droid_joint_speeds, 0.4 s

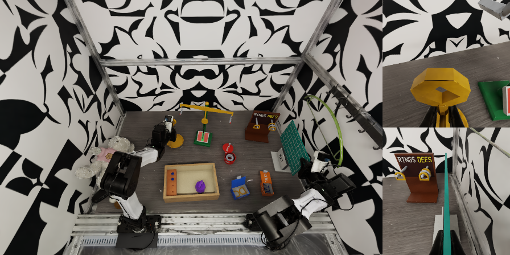R joints -67 53 27 -3 -58 -24, 229 -480 202, 95 -11 -28, -11 -99 -1, 5. L joints -15 100 50 33 2 1, 475 164 157, 90 -30 -33, -31 -95 0, 12. Camera -123 63 903, 62 -1 -78, -1 -100 0

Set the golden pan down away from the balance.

[0.01, 0.04, -0.10, 0.15, 0.00, 0.01, 1.00, 0.00, 0.00, 0.00, 0.00, 0.00, 0.00, 0.98]
